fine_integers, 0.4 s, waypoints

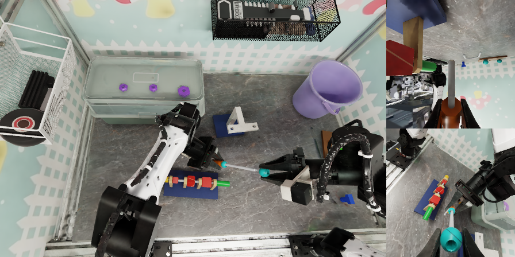R 211 -40 278, 11 84 -52, 84 21 51, 25. L 266 51 147, -30 -75 -58, 90 -43 8, 18. Camera 127 179 750, 40 -8 -91, -4 -100 7
21102,-4022,27842,-12408,-21173,-12642,2514,26635,5131,14650,20476,12325,-9821,1784

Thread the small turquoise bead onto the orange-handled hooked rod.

21393,-3621,27271,-12415,-21171,-12669,0,26640,5142,14645,20476,12322,-9807,0
